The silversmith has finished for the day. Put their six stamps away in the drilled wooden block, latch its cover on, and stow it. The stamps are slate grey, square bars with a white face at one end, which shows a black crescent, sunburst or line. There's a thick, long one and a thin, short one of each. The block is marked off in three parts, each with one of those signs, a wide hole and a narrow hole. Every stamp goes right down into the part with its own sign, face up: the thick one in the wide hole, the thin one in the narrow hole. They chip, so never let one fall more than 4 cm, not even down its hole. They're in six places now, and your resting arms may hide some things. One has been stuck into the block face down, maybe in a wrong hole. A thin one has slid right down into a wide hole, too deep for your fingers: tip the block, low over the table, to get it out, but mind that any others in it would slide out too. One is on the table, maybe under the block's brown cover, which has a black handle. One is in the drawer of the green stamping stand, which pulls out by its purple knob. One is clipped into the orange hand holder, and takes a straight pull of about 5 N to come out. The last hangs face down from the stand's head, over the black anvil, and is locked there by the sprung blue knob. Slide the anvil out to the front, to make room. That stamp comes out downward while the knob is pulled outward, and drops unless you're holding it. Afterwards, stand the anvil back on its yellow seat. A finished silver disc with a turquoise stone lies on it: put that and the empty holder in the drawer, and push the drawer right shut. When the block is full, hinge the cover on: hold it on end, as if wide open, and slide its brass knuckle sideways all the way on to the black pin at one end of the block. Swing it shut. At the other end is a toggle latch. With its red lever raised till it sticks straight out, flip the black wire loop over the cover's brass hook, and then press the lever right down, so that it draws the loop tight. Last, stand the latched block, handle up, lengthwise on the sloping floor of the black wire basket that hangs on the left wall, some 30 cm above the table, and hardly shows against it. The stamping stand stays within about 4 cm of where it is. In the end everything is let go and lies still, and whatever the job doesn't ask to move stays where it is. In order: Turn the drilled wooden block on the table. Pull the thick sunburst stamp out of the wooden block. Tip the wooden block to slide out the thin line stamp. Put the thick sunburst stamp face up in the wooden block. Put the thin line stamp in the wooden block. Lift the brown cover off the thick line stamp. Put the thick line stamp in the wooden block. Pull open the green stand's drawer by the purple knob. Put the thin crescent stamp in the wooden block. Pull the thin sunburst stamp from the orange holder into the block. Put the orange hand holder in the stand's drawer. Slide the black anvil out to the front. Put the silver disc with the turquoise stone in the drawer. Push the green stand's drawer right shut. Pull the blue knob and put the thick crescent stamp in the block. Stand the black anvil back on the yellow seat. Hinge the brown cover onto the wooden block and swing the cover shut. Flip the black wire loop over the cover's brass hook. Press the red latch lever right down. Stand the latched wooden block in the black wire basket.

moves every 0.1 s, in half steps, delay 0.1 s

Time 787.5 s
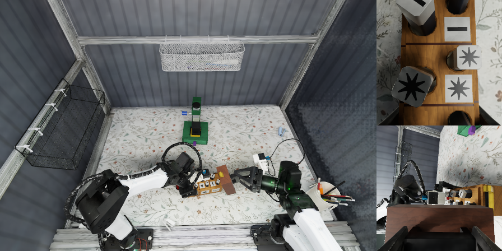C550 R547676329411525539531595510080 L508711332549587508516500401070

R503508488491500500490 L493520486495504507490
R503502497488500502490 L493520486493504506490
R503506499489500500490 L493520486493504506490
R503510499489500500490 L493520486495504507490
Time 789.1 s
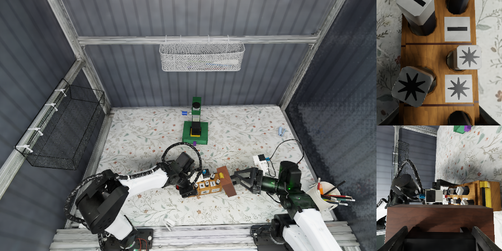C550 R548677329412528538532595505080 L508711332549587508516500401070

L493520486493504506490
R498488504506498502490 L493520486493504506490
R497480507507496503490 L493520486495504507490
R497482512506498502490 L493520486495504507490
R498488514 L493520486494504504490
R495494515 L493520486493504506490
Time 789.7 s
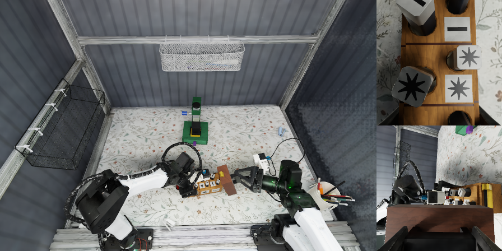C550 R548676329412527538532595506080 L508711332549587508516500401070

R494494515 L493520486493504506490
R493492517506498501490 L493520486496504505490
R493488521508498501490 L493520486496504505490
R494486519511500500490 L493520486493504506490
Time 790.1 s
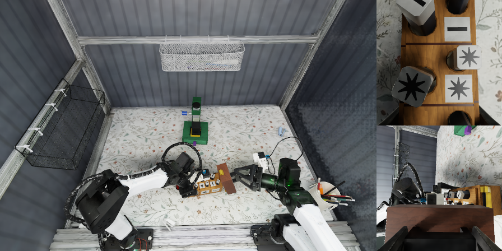C550 R548677332412528538532595505080 L508711332549587508516500401070

R496490514509500500490 L493520486493504506490
R497496507508500501490 L493520486495504507490
R498500506 L493520486495504507490
R498498506506500501490 L493520486494504504490
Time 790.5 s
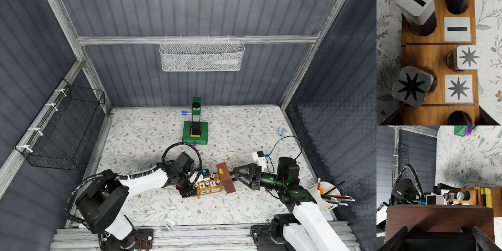C550 R548677332411528537532595504080 L508711332549587508516500401070

R498498506506500501490 L493520486493504506490
R498498506506500501490 L493520486493504506490
R498498506506500501490 L493520486493504506490
R498498506506500501490 L493520486496504505490
R498498506506500501490 L493520486495504507490
R498498504507500499490 L493520486493504506490
L493520486493504506490
L493520486495504507490
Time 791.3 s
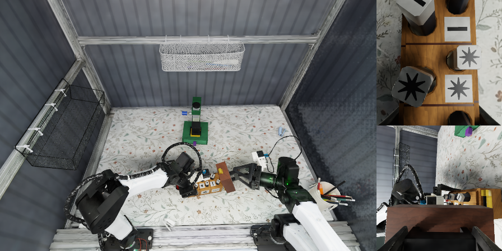C550 R547677333411527538532595506080 L508711332549587508516500401070

L493520486493504506490
L493520486493504506490
L493520486495504507490
L493520486496504505490
R501490513507500499490 L493520486493504506490
R500480526514502497490 L493520486493504506490
R498478534513502499490 L493520486495504507490
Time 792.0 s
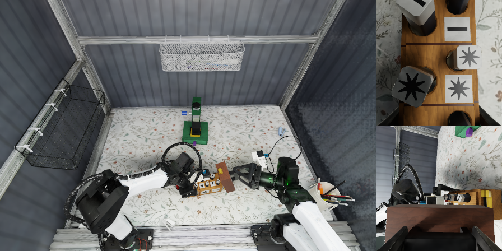C550 R547677333411527538532595507080 L508711332549587508516500401070

R499476537512504498490 L493520486495504507490
R501474538511504500490 L491520485495504507490
R501474538509506500490 L491520485496504505490
R501478538509506500490 L491520485495504507490
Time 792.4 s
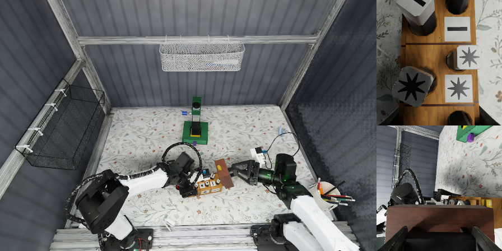C550 R547677337411526538532594509080 L508711332549587508517500401070

R499478537507506499490 L491520485495504507490
R502478531507506499490 L491520485495504507490
R503478529507506499490 L491520485495504507490
R503478529507504499490 L491520485495504507490
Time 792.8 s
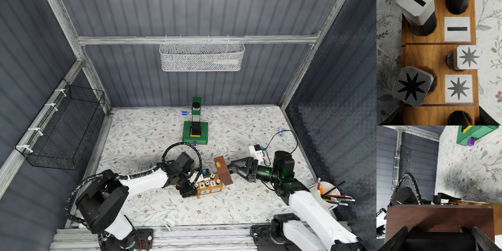C550 R546677340411526538532594509080 L508711332549587508517500401070

R502478531507504499490 L490520487495504507490
R502482525505504498490 L491520485495506507490
R504488517505506498490 L491520485495506507490
R504492515505506498490 L491520485495506507490
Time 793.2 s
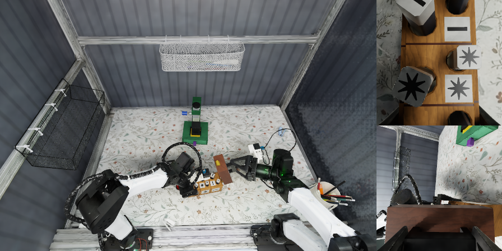C550 R546677342411526538531595508080 L508711332549587509518500402070

R504492515505506498490 L491520485495506507490
R504490515507506499490 L491520485495506507490
R504490515507506499490 L491520485495506507490
R504490515505506498490 L491520485495506507490
R503490512507504499490 L491520485495506507490
R503490512507504499490 L491520485495506507490
R503490512507504499490 L491520485495506507490
R504492511507504499490 L491520485495508507490
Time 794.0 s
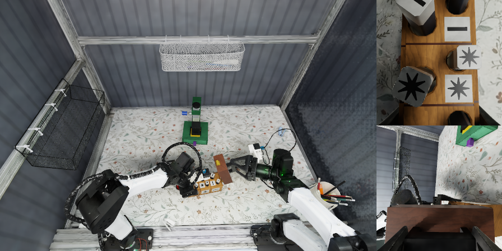C550 R546677342411526538531595508080 L508711332549587509518500402070

R502492510507502499490 L492520483495508507490
R503492508505502498490 L492520483495508507490
R501492507505502498490 L490520483495508507490
R502492505505502498490 L490520483495510507490
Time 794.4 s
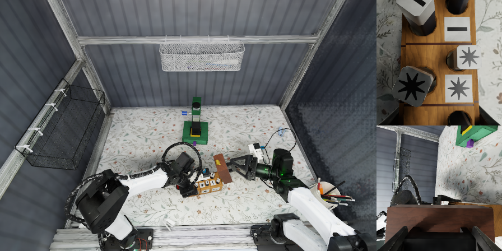C550 R546677343411526538531595508080 L508711333549587509519500402070

R500492504 L490520483495510507490
R500492504 L490520483495510507490
R500492504 L491520481495510507490
R503492503 L491520481495510507490
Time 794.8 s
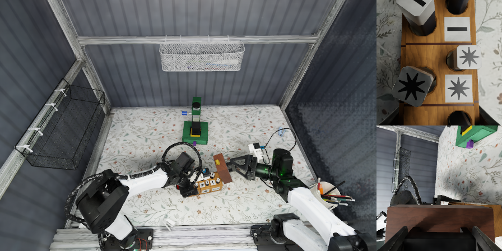C550 R546677343412527539532594508080 L508711333549587510519500402070

R501494503 L491520481495510507490
R501494503 L491520481495510507490
R501494503 L491520481495510507490
R501494503 L491520481495510507490
R501494503 L491520481495510507490
R501494503 L491520481495510507490
R501494503 L491520481495510507490
R502494501 L491520481495510507490
R502494501 L491520481495510507490
R502494501 L491520481495510507490
R501496503 L489520480495510507490
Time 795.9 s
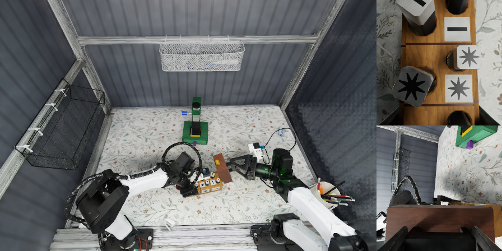C550 R546677343412527539533594509080 L508711333549587510519500402070

R502496501 L489520480495510507490
R502496501 L489520480495510507490
R501496503 L489520480495510507490
R501496503 L489520480495510507490
L489520480495510507490
L489520480495510507490
L489520480495510507490
L489520480493510506490
L492510492497504503490
L497502503500498500490
L495496502500498500524
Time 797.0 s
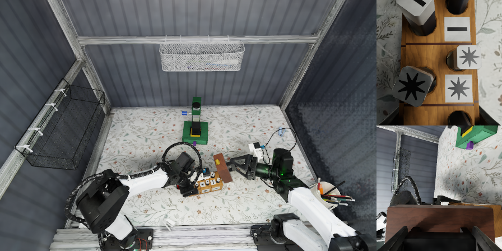C550 R546676343412527539533594509080 L508711333550586510519501402070

L494490499497500501524
R487500499498496490490 L478464495497500501516
R477508492494494480490 L468436493
R472506494492494473490 L461414490
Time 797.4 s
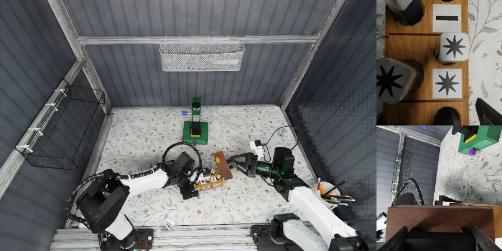C550 R545673345413526541534593514080 L507711334549587511520501402092

R470522494490498463490 L451402487501502487491
R471540492487504455490 L444404484501504477491
R479550489482506462490 L453428482500506476487
R477554483483506458490 L455438478500508470482
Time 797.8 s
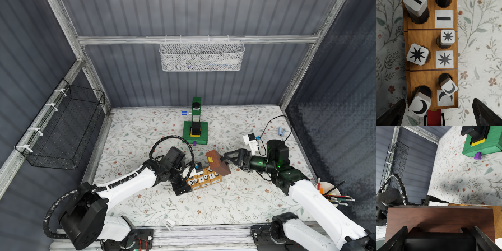C550 R539668346416536541547585522080 L499699334552584514523502403082

R473556477483506453490 L457442479503510464482
R464556473486506448490 L449440482506508455482
R461554470486504446490 L450434485512510448482
R465564470485506443490 L455462483514512447482
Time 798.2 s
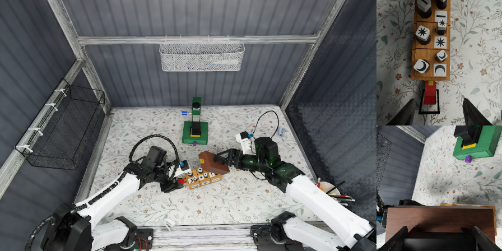C550 R533669346427550546564573523080 L490693332564575516525499403055

R472574468484508441490 L459490480515514445482
R481578468484508445490 L471522481514516452482
R491578466485508450490 L487528490518516458482
R498574464482508457490 L497522501524516465482
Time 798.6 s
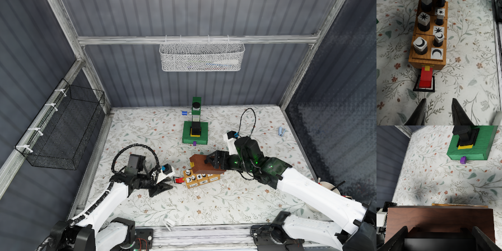C550 R526670346439562550578557524080 L480697330576563516526493404030

R501570463482506462490 L501514507526512470484
R507562464480504472490 L503492514526510476488
R503566462480504465490 L506474516525508483491
R498570460483504460490 L508466517522506485500
